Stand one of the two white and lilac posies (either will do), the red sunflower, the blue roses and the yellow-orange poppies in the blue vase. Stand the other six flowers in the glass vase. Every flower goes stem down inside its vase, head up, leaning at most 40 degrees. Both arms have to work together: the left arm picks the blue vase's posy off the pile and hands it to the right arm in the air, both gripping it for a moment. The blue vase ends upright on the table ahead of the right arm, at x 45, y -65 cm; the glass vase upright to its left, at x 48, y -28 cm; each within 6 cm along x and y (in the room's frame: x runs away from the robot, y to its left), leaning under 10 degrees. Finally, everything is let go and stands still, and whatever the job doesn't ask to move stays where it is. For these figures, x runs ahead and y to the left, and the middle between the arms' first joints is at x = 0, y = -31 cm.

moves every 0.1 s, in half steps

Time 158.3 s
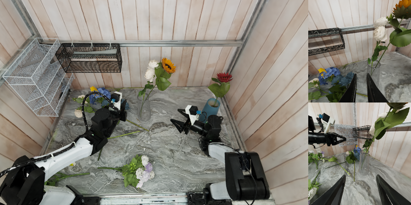C551 R523668368416501554555501584070 L459656380524512596596510475020

L406544458442462499500
L405530452444462498500
L399524451446460497500
L395526449446460497500
L396532447446458497500
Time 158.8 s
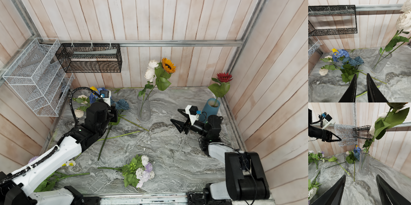C551 R523668368416501554555501584070 L447657375508536593600502491020

L401538450447458498500
L407540456447458498500
L414544468451456495500
L423552480451456495500
L433562491452454494500
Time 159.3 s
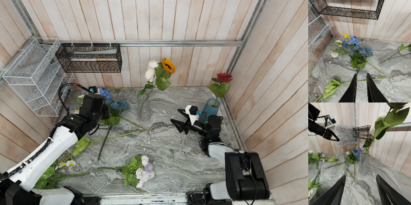C551 R523668368416501554555501584070 L433661373490561579599496516020

L437562499455452493500
L444558510460450489506
L449558518462448488506
L452556524465446488506
L456556525465446488500
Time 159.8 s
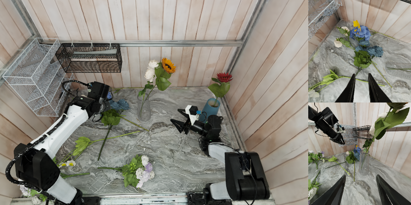C551 R523668368416501554555501584070 L427670383477577560590493544028

L457556523465446488500
L458554518465446488500
L459554510464450489500
L462548500464456489500
L465544488466462490500
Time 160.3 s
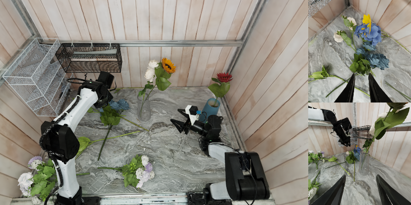C551 R523668368416501554554501584070 L424678395471585544575492566028

L470530472470472495500
L473526464472476496500
L476524466473478497500
L475524472475480499500
L472528473474482500500
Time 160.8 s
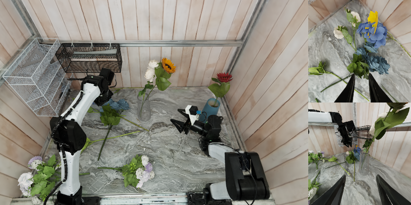C551 R523668368416501554554501584070 L423682399471589534565492576028

L472528469474482500500
L474524470474482500500
L474522470474484500500
L476520466476486501500
L474520458476488501500
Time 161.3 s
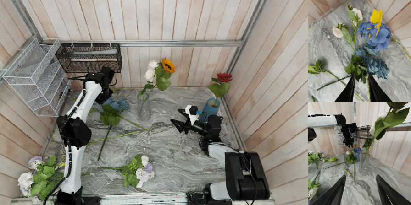C551 R523668368416501554554501584070 L422684402471591530559493580028

L478516453476492504500
L478512456479494503500
L479510461481494504500
L479510461482494503500
L481510467483494504500
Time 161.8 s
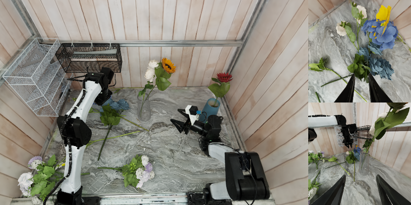C551 R523668368416501554554501584070 L421685400470592525557497582028

L486508473486496503500
L492506479489498503500
L497504486493500503500
L499502494
hold
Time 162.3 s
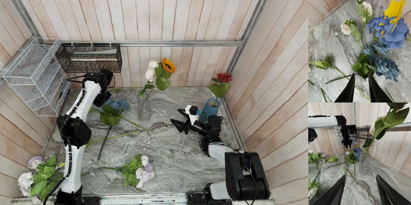C551 R523668368416501554554501584070 L419686397469593519556501583028

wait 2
L485518505508488498500
L473538509518476494500
L461544513529466492500
L457520532546460491500
L458498549559458489500
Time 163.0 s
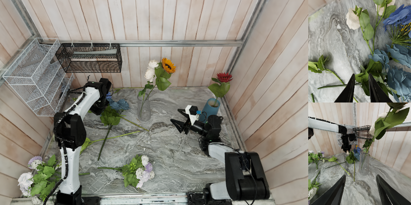C551 R523668368416501554554501584070 L413702393467594514542501591028

L461496556560458490500
L460502553557458491496
L457510551555456492500
L456510548553456491500
L455508550555456492500
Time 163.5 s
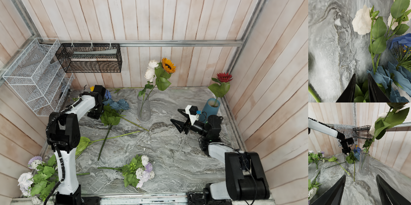C551 R523668368416501554554501584070 L405713396466591524517481597025

L460502553548466495500
L466496554542474498500
L475480551533484500500
L481494542523492500500
L480510532515496502500
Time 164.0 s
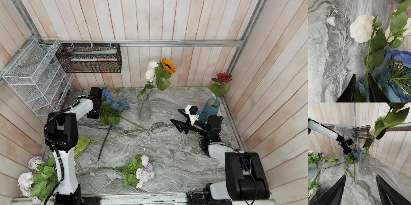C551 R523668368416501554554501584070 L401716401465587534504465594025

L479522527511498502500
L483524520506498501500
L485524517
L489516517
L489514517
